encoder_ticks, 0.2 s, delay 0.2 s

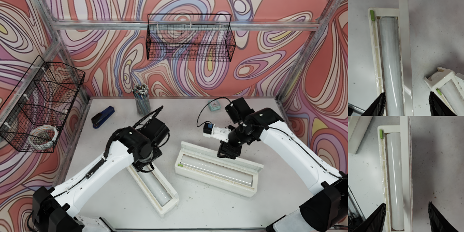R joints 26 90 88 -72 -12 -42, 284 -126 201, 15 31 -94, 93 -35 3, 60. L joints -39 81 77 -71 -17 -74, 254 163 188, 36 7 -93, 59 -79 16, 60. Camera -114 56 880, 64 0 -77, 0 -100 0
2347,3074,3049,1232,1913,1573,60,1607,2971,2921,1235,1859,1204,60

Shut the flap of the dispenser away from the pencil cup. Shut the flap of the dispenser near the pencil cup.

2332,3075,2965,1311,1881,1542,42,1580,2964,2853,1318,1826,1144,42
